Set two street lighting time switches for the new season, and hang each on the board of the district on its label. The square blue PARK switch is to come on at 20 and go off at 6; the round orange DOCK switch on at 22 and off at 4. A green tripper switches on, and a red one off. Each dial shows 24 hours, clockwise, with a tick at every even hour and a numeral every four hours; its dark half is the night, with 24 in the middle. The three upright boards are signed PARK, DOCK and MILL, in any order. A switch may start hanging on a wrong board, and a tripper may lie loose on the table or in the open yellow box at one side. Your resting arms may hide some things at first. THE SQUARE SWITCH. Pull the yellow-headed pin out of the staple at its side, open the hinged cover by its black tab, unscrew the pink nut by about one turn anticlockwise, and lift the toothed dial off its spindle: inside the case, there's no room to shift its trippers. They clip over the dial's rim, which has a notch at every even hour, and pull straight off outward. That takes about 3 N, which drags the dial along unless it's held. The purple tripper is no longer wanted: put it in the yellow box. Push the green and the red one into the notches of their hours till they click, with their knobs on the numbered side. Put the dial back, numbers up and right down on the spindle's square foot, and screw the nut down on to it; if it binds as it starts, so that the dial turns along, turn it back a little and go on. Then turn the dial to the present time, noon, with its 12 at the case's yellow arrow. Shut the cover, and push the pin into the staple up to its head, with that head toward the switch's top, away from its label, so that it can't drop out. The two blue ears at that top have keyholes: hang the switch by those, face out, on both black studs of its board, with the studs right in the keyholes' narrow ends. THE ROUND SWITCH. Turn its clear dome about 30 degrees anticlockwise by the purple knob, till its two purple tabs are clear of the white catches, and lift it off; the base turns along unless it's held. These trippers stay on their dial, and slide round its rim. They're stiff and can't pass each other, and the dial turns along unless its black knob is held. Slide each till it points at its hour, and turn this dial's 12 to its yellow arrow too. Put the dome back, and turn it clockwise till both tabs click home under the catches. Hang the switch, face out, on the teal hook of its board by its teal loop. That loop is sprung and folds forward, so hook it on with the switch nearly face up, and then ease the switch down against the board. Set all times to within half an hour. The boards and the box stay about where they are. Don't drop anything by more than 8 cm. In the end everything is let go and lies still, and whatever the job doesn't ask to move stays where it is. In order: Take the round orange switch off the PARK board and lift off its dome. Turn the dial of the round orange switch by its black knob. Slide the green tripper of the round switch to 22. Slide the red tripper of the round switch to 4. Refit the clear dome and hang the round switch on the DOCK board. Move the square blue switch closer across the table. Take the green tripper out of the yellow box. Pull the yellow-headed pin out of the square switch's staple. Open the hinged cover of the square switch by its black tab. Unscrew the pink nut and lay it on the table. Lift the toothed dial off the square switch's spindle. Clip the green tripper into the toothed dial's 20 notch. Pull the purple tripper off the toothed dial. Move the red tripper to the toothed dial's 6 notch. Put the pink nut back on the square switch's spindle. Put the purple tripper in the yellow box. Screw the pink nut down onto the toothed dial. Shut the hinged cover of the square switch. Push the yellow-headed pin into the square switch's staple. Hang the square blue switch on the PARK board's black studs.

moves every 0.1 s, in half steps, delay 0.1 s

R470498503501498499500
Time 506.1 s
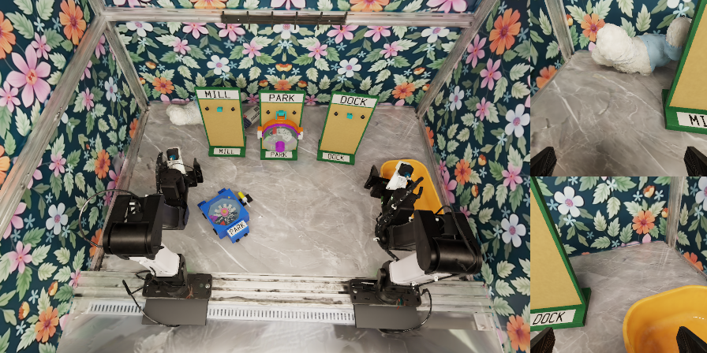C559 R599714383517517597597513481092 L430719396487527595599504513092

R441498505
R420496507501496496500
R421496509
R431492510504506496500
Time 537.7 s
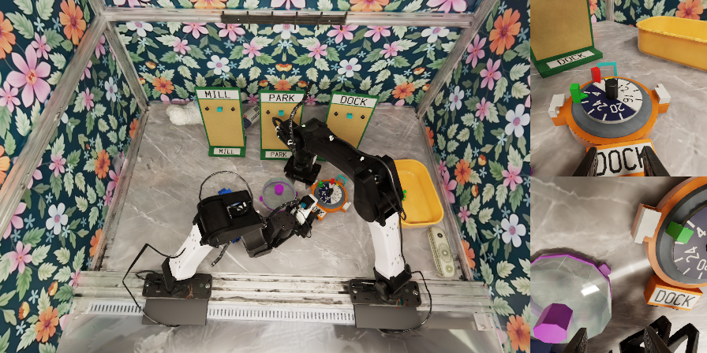C559 R530726375501600491589495454042 L542733360574523563565501424033

R543486507511558502495
R543486510510558501500
R546488510510560501495
R546488510511560500500
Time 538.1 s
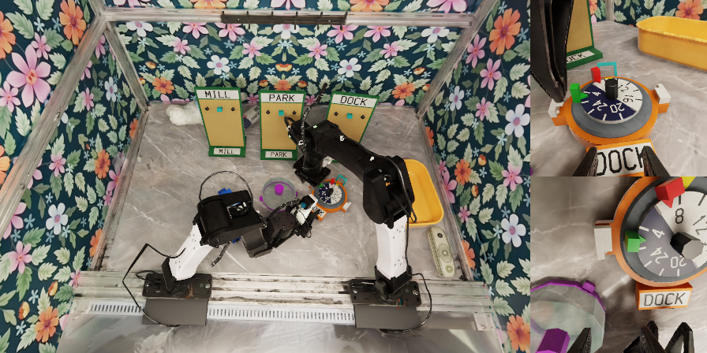C559 R537727375500600493572495431037 L542733360574523563565501424033

R547490505510560498500
R546488507511558500500
R548490507510558498500
R551490507510558498500
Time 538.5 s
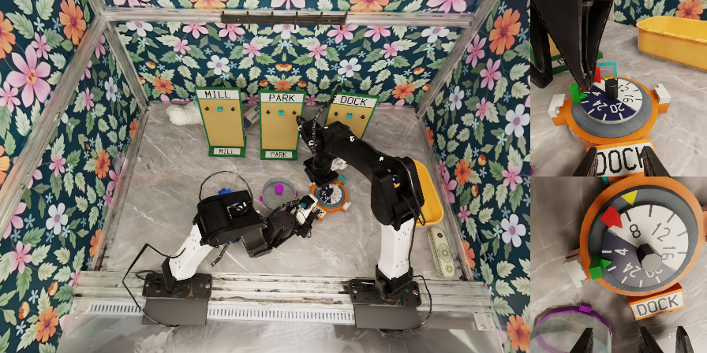C559 R544728375499600493549495413034 L542733360574523563565501424033

R547490508511556497500
R543490507511550497500
R536490506510542495500
R527488506508528497500
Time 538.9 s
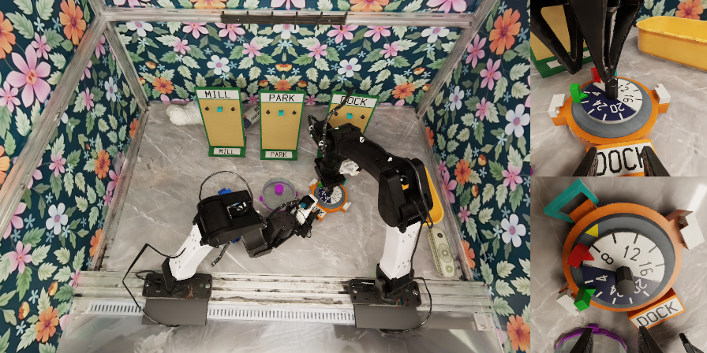C559 R550728376499600495524495403034 L542733360574523563565501424033

R524488506508524497500
R524488503508522497500
R528488502507524495500
R528488502507524495500
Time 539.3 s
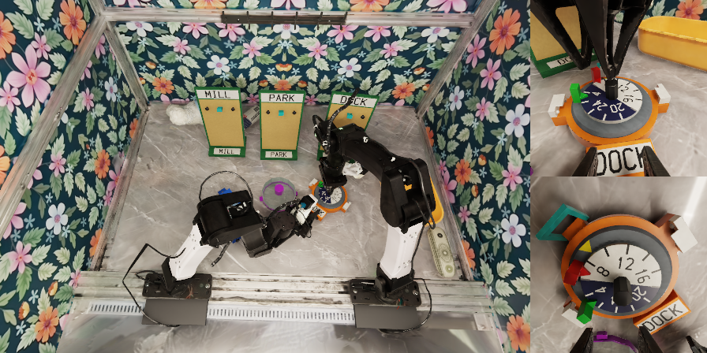C559 R553729376498600495512495401034 L542733360574523563565501424033

R530488503508524494500
R524488500508518494500
R518486501507512495500
R516486501508506497500
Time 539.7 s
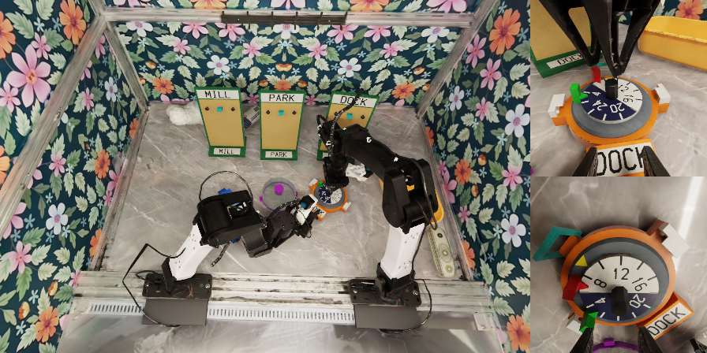C559 R555729376499600496502496400034 L542733360574523563565501424033

R513486501507504495500
R513486501507502495500
R513486501507502495500
R511488500506502497500
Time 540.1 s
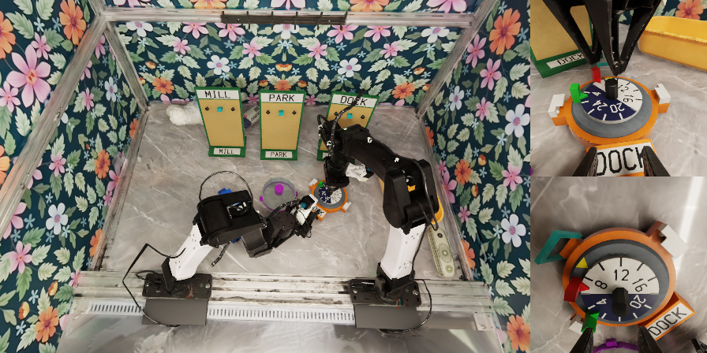C559 R556729376499600497501497400034 L542733360574523563565501424033

R508492500
R504498501
hold
hold
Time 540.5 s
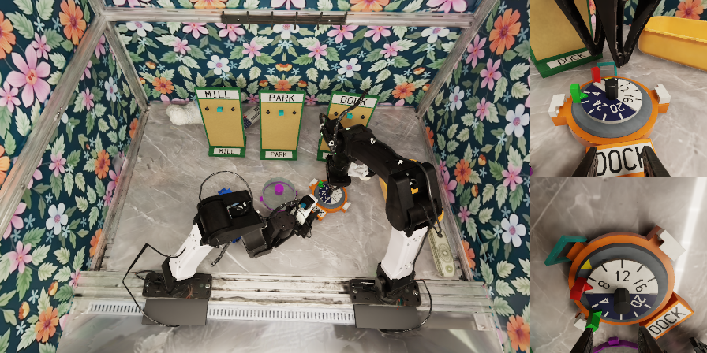C559 R557727376500600499500499400034 L542733360574523563565501424033

hold
R498518496
R498532493
R498530493
R496528499
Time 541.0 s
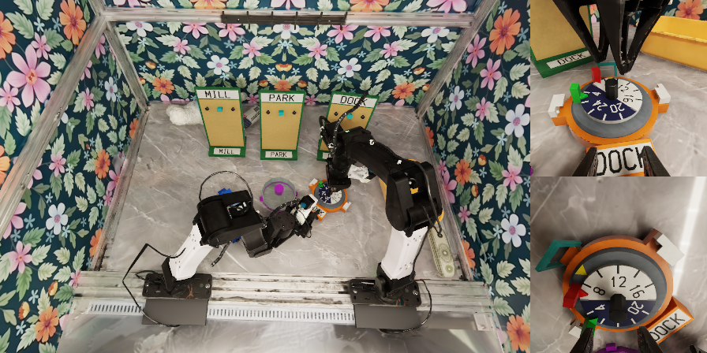C559 R557730375501600498500498400034 L542733360574523563565501424033

R493524505503502503500
R494528503
R493522502
R494520503
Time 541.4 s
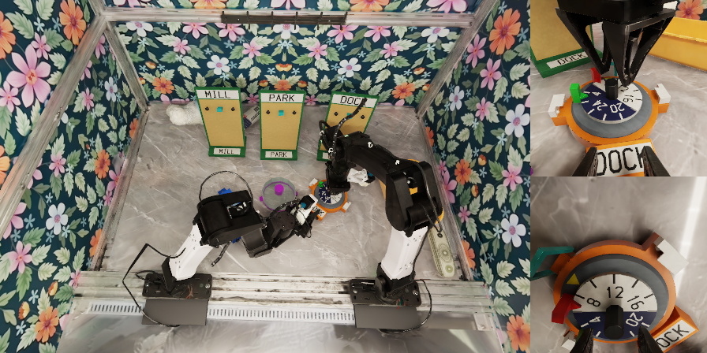C559 R557733375501600499499499400034 L542733360574523563565501424033

R494522503
R494526500
R494528500
R494526500
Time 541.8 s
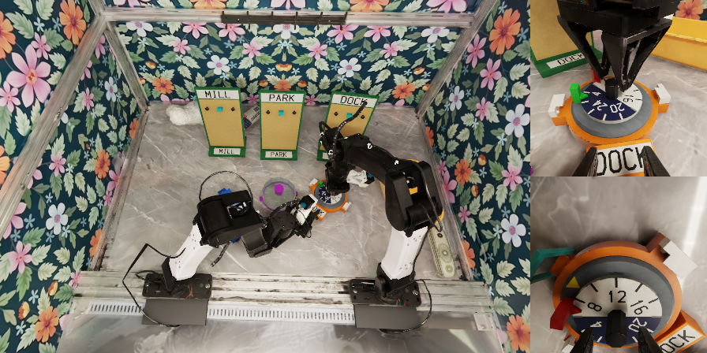C559 R557735375500600500498500400034 L542733360574523563565501424033

R496524499
R497522497
R497520497
R496518496493500499500
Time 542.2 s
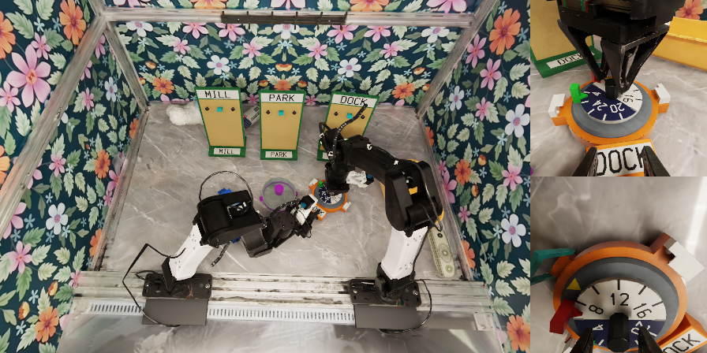C559 R557736376500600501498501400034 L542733360574523563565501424033

R496518496493500499500
R497518494493500499500
R497512497
R497504500
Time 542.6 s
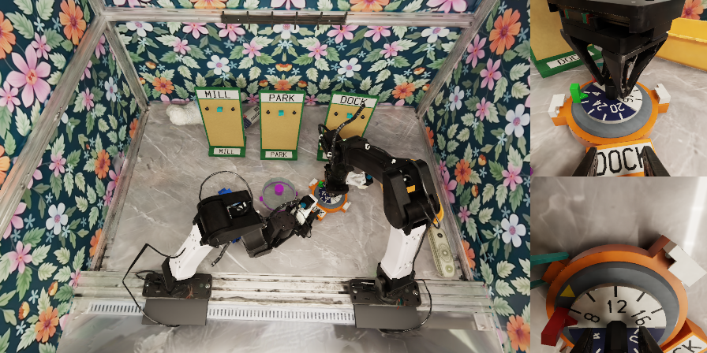C559 R557738375501600499498499400034 L542733360574523563565501424033

hold
R496498502
R496496502
R497496500
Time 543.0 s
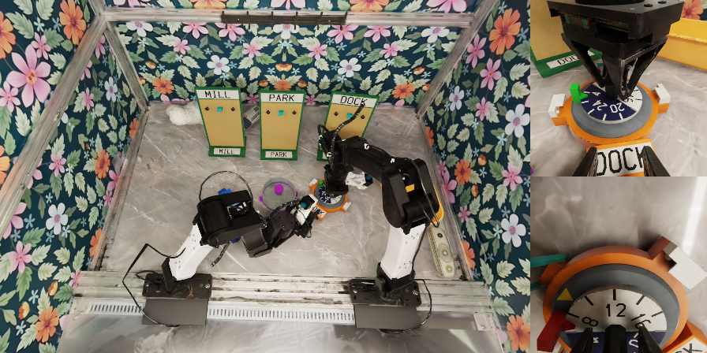C559 R557738375501600499498499400034 L542733360574523563565501424033

hold
hold
hold
hold
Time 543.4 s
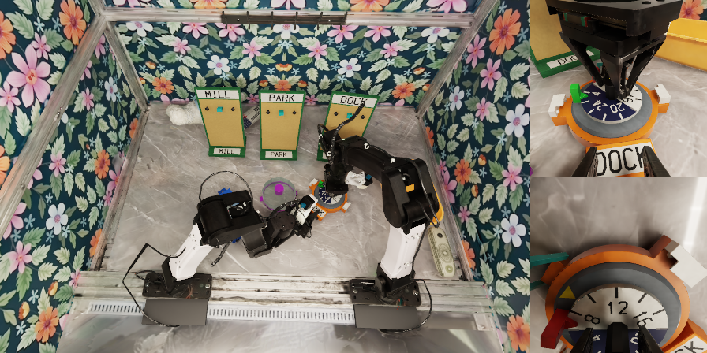C559 R557738375501600499498499400034 L542733360574523563565501424033

hold
hold
hold
R501500501501500501475
R501500501500500500475
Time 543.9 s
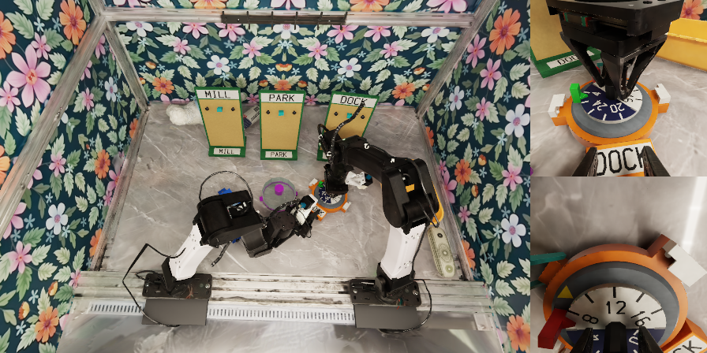C559 R557738375500600498498498400028 L542733360574523563565501424033

R500500500500498500487
R500500500500498500494
R500500500500498500494
R500500500500500500494
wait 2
R500506500
R500512500
R500512500
R500512500
R500512500500456500490
R500512500500412500490
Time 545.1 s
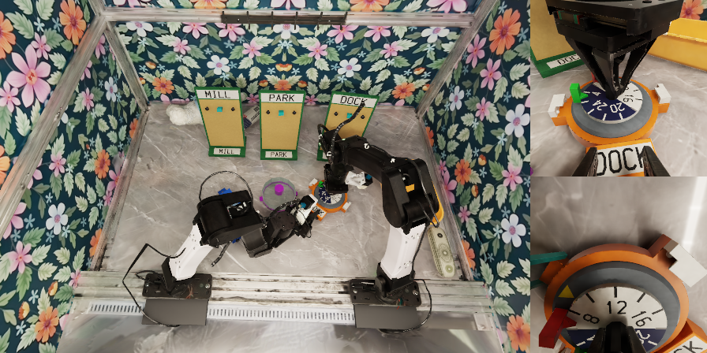C559 R557738375500600498499498400016 L542733360574523563565501424033

R500512500500378500490
R500512500500358500504
R501512499500350500500
R501512499500344500490
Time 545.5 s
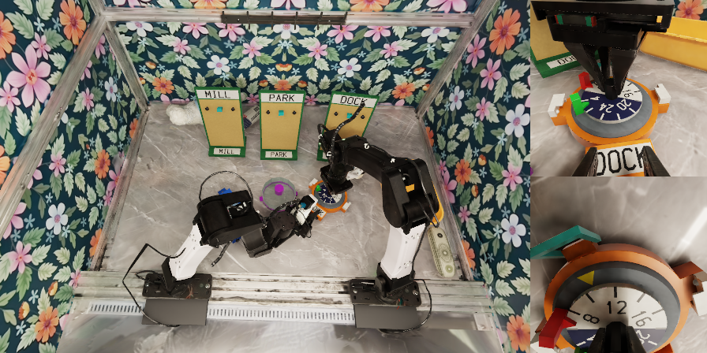C559 R557738376500600499549499413016 L542733360574523563565501424033

R501512499500342500490
R503512497500340500490
R503512497500384500504
R501512496499426499500
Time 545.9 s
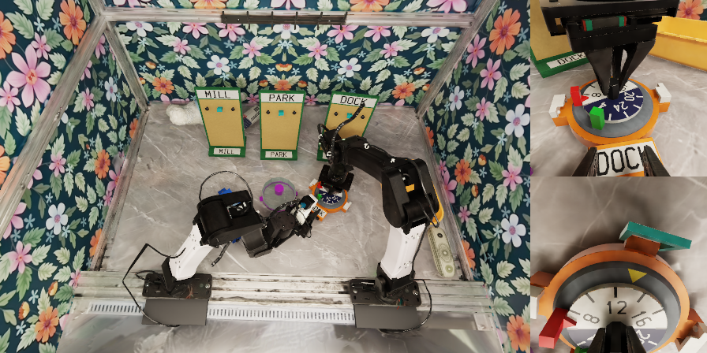C559 R557738376500600499595500468016 L542733360574523563565501424033

R501512496499462499490
R501512496499480499490
R503512497499490499504
R503512497499494499500
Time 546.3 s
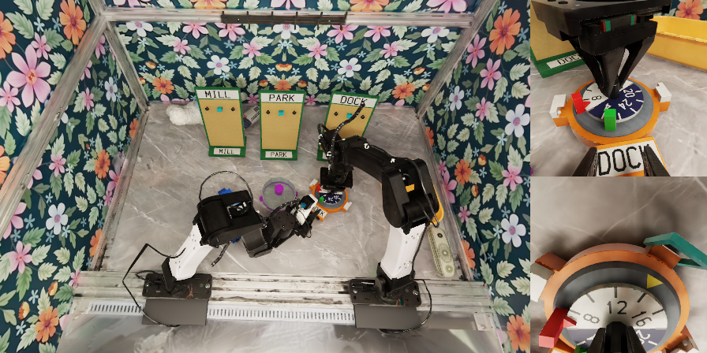C559 R557738376500600499599500489016 L542733360574523563565501424033

R503512497499496499490
R503512497
R501512496499500499504
R501512496
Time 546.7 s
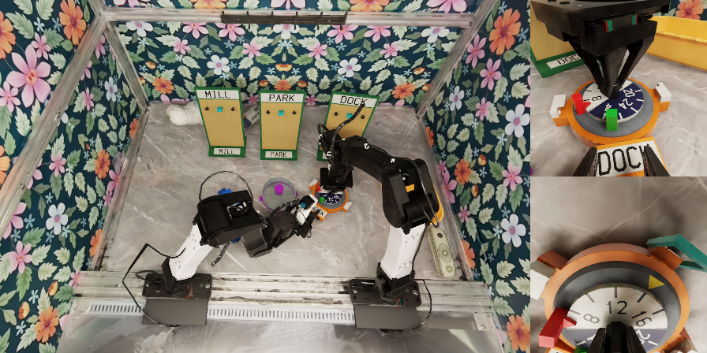C559 R557738376500600499600500492016 L542733360574523563565501424033

R503512497499502499490 L512506517
R503512497 L520508529501498499500
R503512497499502499504 L518510530
R501512496 L514516529
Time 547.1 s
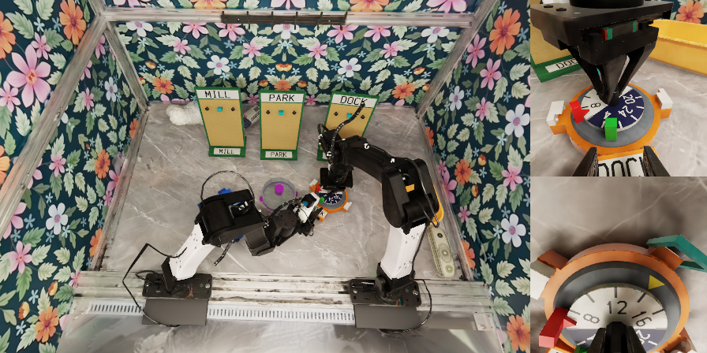C559 R557738376500600499600500492016 L545733362574522564565500424033

R503512497499502499490 L512518525
R503512497 L515516525
R503512497499502499504 L511514521
R503512497 L509514517
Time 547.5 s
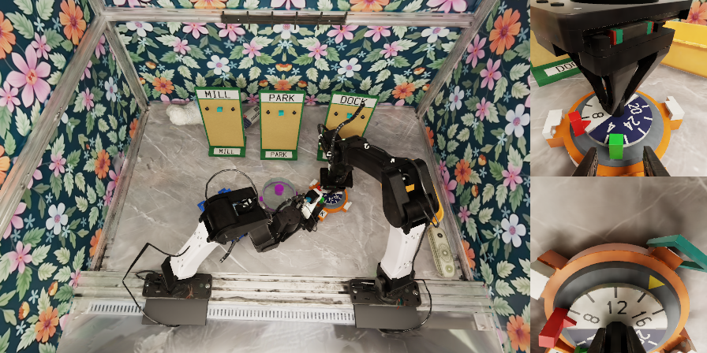C559 R557738376500600499600500492016 L547734366573521565566500425033

R503512497499502499490 L509514514
R503512497 L510516515
R501512496499502499504 L509516517
R501512496 L508514515
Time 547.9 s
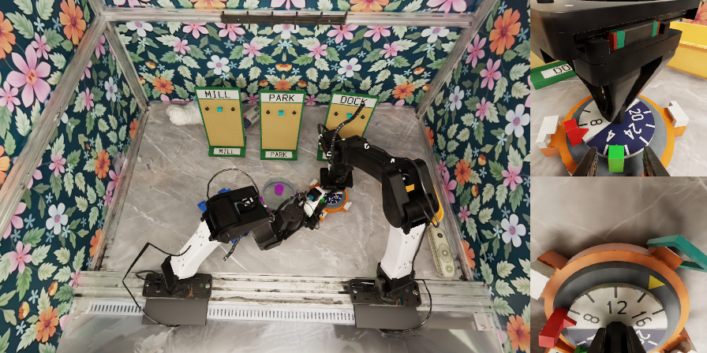C559 R557738376500600499600500492016 L549735367573521564566499425033

R503512497499502499490 L503512511
R503512497 L502512507
R503512497499502499504 L499512507
R501510496 L497510506
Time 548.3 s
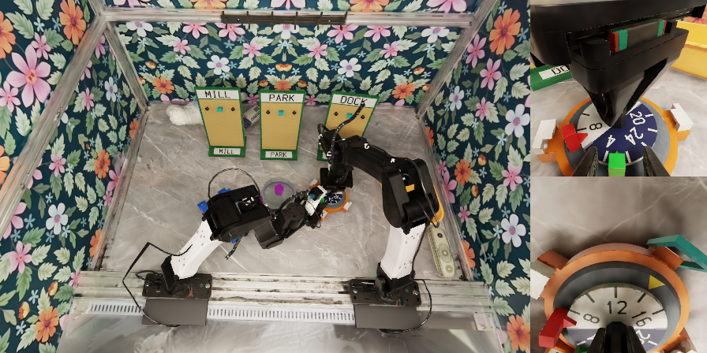C559 R557738376500600499600500492016 L550735368573522564566499425033

R501510496499502499490 L497510506
R503512497 L497508506
R503512497499502499504 L499508504500500503474
R503512497 L500506503501500501474
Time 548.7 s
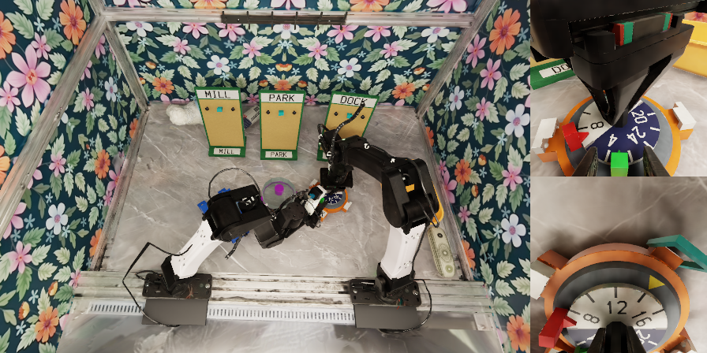C559 R557738376500600499600500492016 L550736369573522564566500425026

R503510497499502499490 L501502501501500501488
R501510496
R501510496499502499504
R501510496
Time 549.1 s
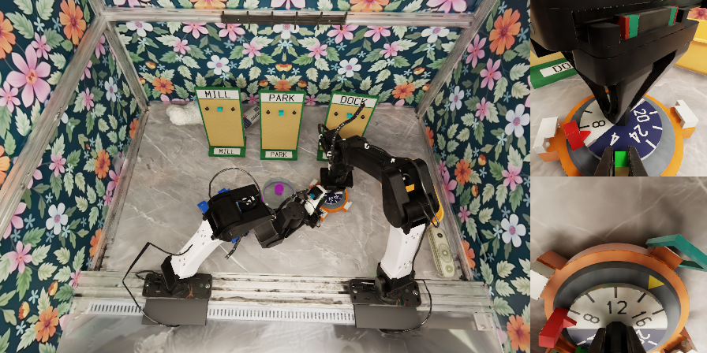C559 R557738376500600499600500492016 L550736369573523565566500425011

R501510496499502499490
R501510496
R501510496499540499504
R501510496499578499500
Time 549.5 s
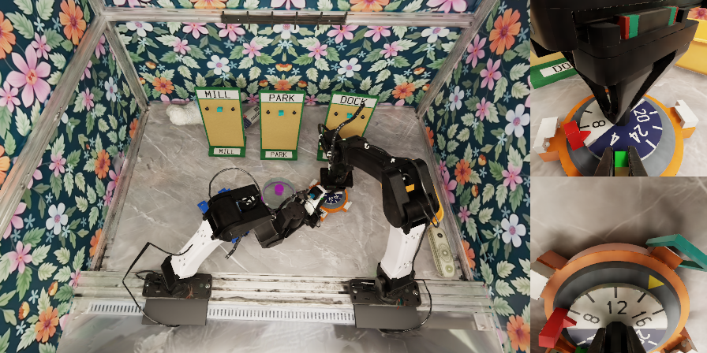C559 R557738376500600499600500491016 L550736369573523565566500425011

R501510496499610499490
R501510496499628499490
R500510494499636499504
R500510494499640499500
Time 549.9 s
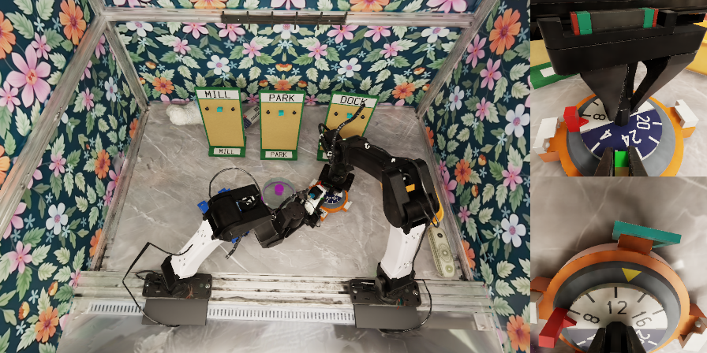C559 R557738376500600499586500449016 L550736369573522565566500425011

R498510496499640499490
R498510496499642499490
R498510496499604499504
R498510496499568499500
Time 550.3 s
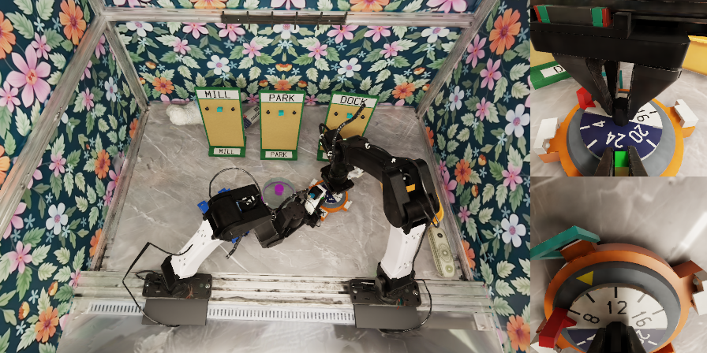C559 R557738376500600499540499408016 L550736370573522565567500425011

R497510494499538499490
R496510496499522499490
R496510496499514499504
R496510496500510500500
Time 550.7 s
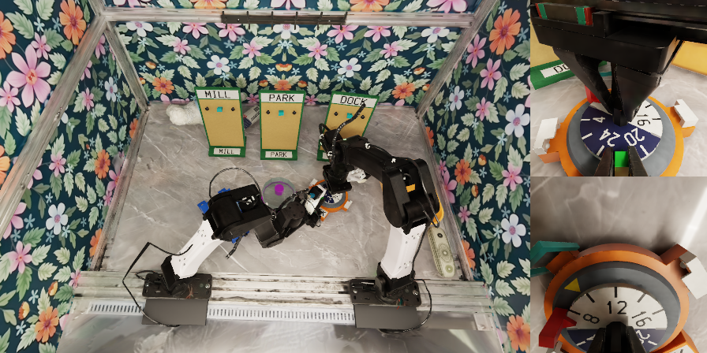C559 R558738376500600499521499402016 L550736370573522565567500425011

R497510497500508500490
R496510496500506500490
R496510496499506499504 L499502499500500500522
R496510496499506499500 L499500499500500500522
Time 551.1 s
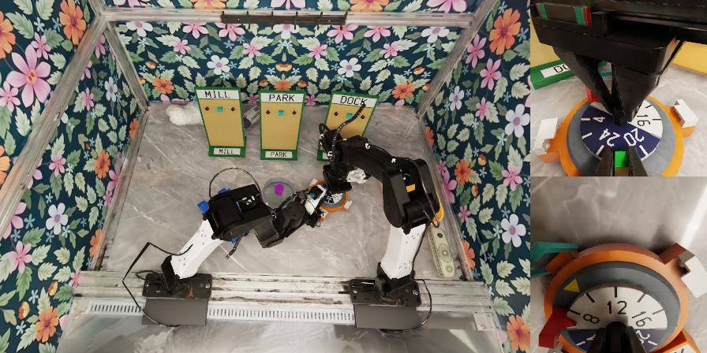C559 R558738376500600499520499402016 L550736370573522565566501425014

R497510497500506500490 L499500499499500499515
R497510497
R496510496499504499504
R496510496
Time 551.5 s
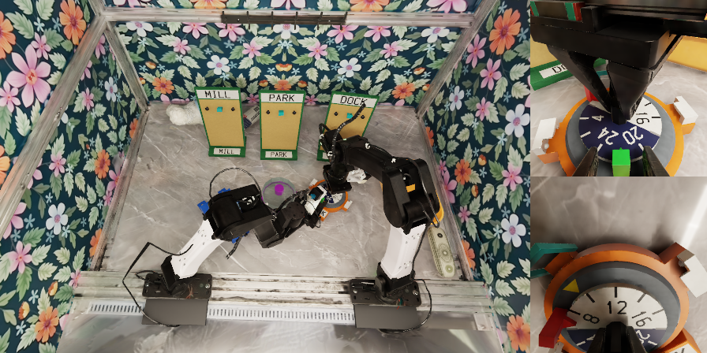C559 R558738376500600499519499402016 L550737369573523564566503425032

R497510497500504500490 L487494491
R497510497 L480492484
R497510497499504499504 L475488480
R496510496 L482482487
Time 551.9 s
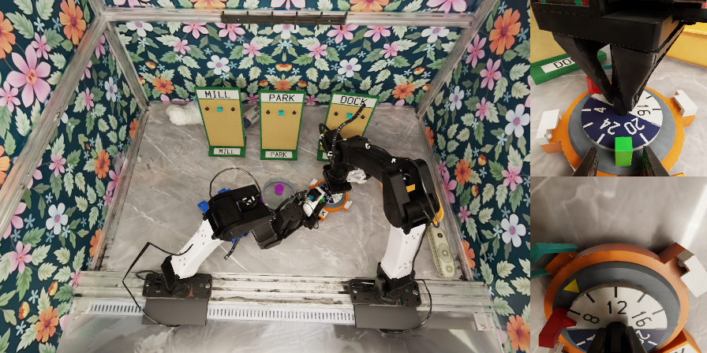C559 R558738376500600499519499402016 L548738368573524564566502425032

R496510496499504499490 L485480486
R497510497 L488476486
R497510497500504500504 L487474485
R497510497 L490472485
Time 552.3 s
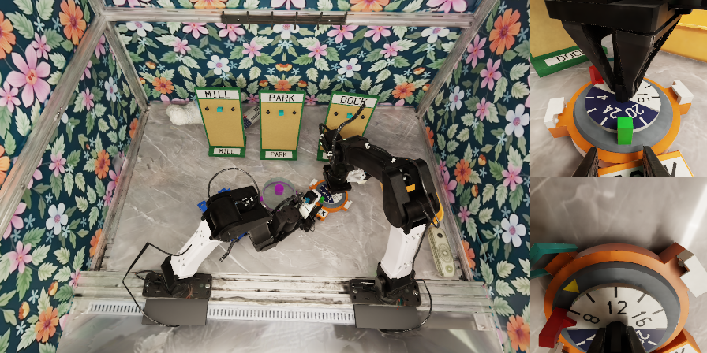C559 R558738376500600499519499402016 L545739366573525564565502424032

R496510496500504500490 L490470488501498493500
R496510496 L491468489501498493500
R497510497500458500504 L493466493503498491500
R496510496499414499500 L497466497503498491500
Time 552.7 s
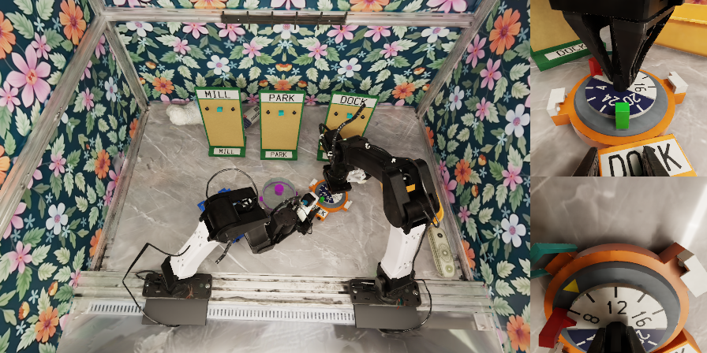C559 R558738376500600499520499402016 L543739364573527563565502424032

R496510496500376500490 L501466501504496490500
R497510494499354499490 L504466501504496490500
R497510494499344499504 L504466501504496490500
R497510494499338499500 L504466501504498490500
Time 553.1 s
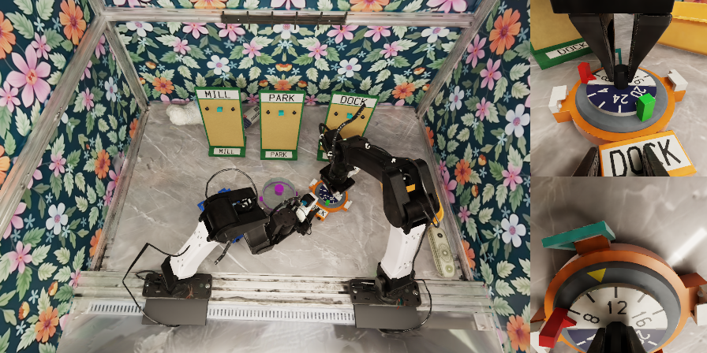C559 R557738376500600499568500426016 L543739364573527563565503424032

R498510493499336499490 L503468503504498490500
R498510493499336499490 L501474501503498491500
R500510492497336497504 L500488500
R501510493497336497500
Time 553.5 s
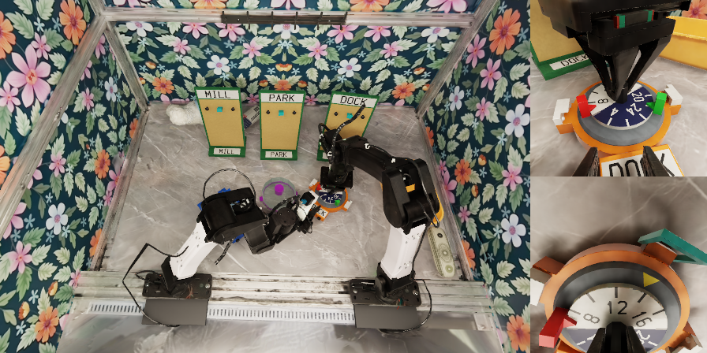C559 R557738376500600500600500495016 L543735364573522564566501425032

R501510493497334497490
R503510491498334496490
R504510493497380497504
R504510493497426497500
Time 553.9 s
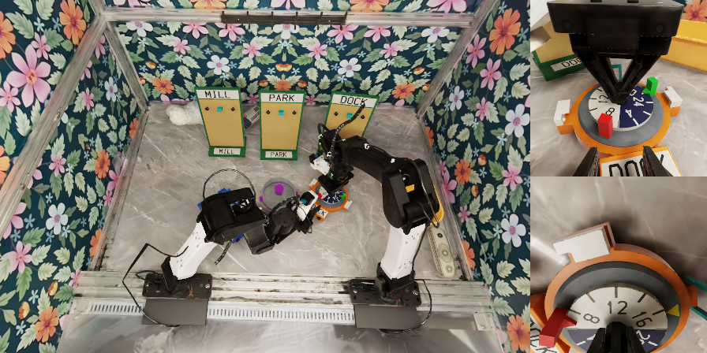C559 R557738376500600500575501566016 L543734364573522565566500425032

R505510494497462497490
R504510493497482497490
R505510494497492497504
R505510494
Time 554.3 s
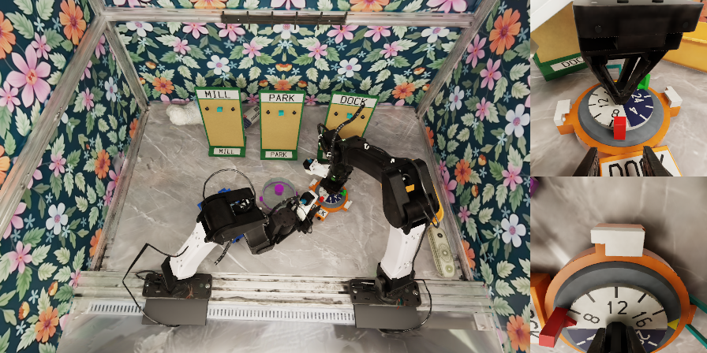C559 R556738376500600500558501581016 L543734364573522565566500425032

R505510494497498497490
R504510493
R504510493497500497504 L510506510499502501500
R505510494 L519508518499504501500
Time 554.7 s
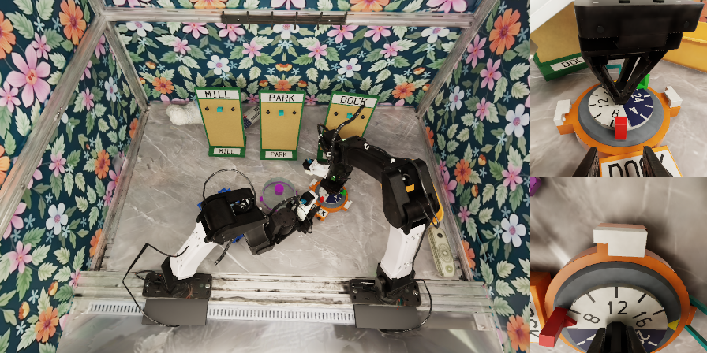C559 R556738376500600500557501582016 L543734364573522565566500425032

R505510494497500497490 L521508519
R505510494 L523514519499504504500
R505510494 L518528519497504509500
R505510494497502497504 L515534522496502510500
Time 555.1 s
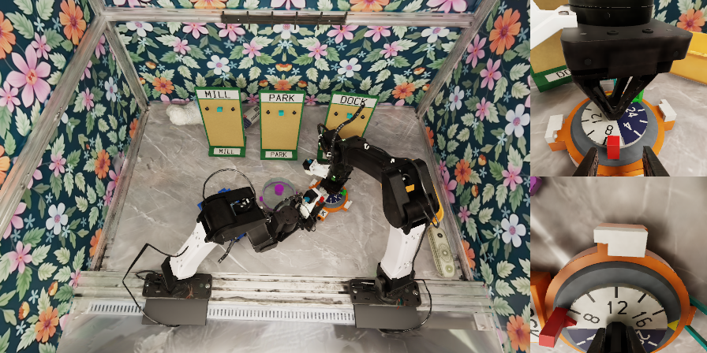C559 R556738376500600500556501583016 L547732365575519564565499424032

R505510494497502497490 L509532519496502510500
R505510494497502497494 L508530518497500509500
R504510493499502499494 L509528519497500509500
R504510493499502499494 L512528522499500507500
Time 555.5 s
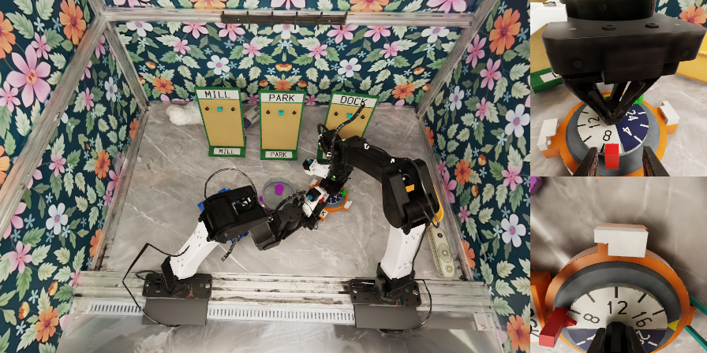C559 R556738376500600500556501583016 L549733366575520563564499424032

R504510493 L511528521499500507500
R505510494 L505526518499500507500
R505510494 L501528514497500509500
R504510493 L499524513497500509500
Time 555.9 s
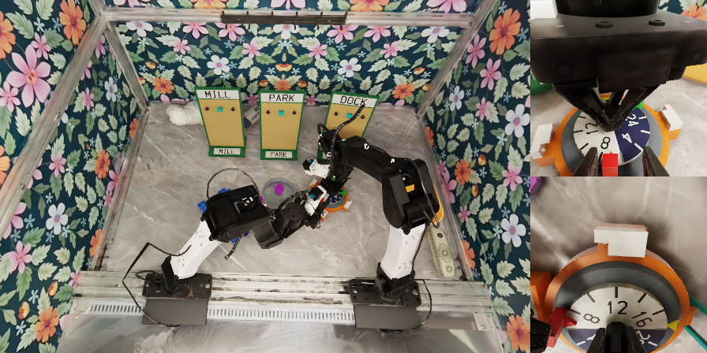C559 R556738376500600500556501583016 L551734367575520563565499424032

R503510494 L499522513499500507500
R503510494 L499520513499500507500
R504510493 L499520513
R504510493 L499518510500500506474
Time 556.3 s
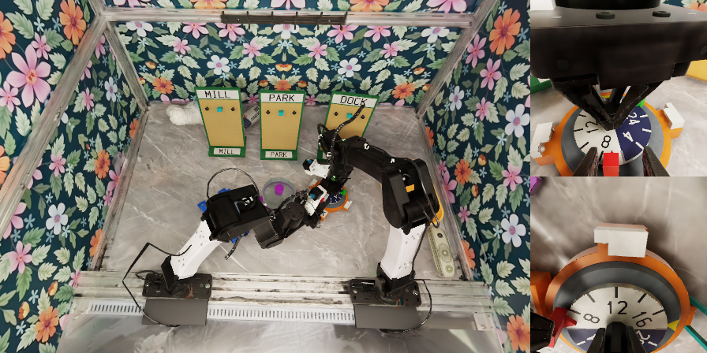C559 R556738376500600500556501583016 L551734368575521563565499424032

R504510493 L499516504499502504474
R504510493 L500508500500502503488
R505510494 L503508497
R505510494 L501506499
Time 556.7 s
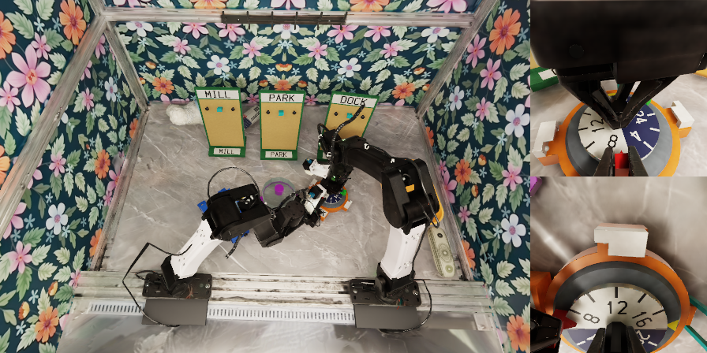C559 R556738376500600500556500583016 L550736369574522564565500424011

R505510494 L501508499
R503510494 L501508499
R503510494 L503508497
R503510494497546497490 L503508497
R504510493497592497490 L501508499
R504510493497630497490 L501508499
R505510494496652499490 L501508499
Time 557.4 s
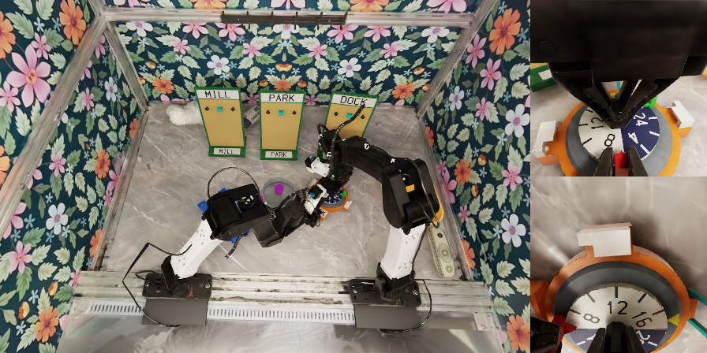C559 R556738376500600500572500569016 L550736369574522564565500424011

R504510493496616499490 L501508499
R504510493497578497490 L503508497
R504510493497542497490 L501508499
R503510491497524497490 L501506499
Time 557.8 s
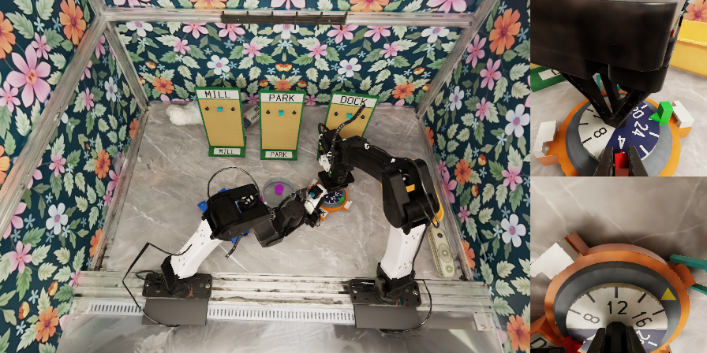C559 R557738376500600500596500526016 L550736369574522563565500424011

R503510491497516497490 L503506497
R503510491497512497490 L501508499
R503510491497510497490 L501508499
R503510491497508497490 L503506497
